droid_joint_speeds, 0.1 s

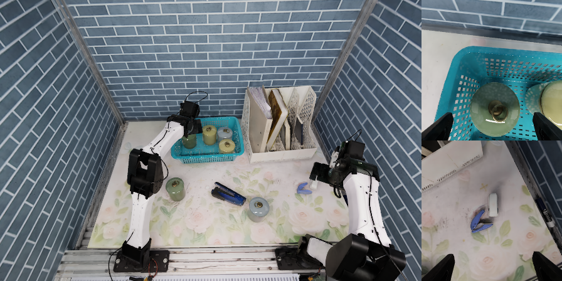R joints -25 66 61 -59 1 1, 244 -415 173, 37 -17 -91, -42 -91 0, 90. L joints -20 129 117 -42 -18 -23, 558 155 140, 63 10 -77, 15 -99 -1, 89. Camera -125 29 883, 63 1 -78, -1 -100 -2

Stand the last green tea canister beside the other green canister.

[0.00, 0.00, 0.00, 0.00, 0.00, 0.00, 0.00, 0.01, 0.12, 0.10, 0.01, 0.00, 0.00, 0.00]
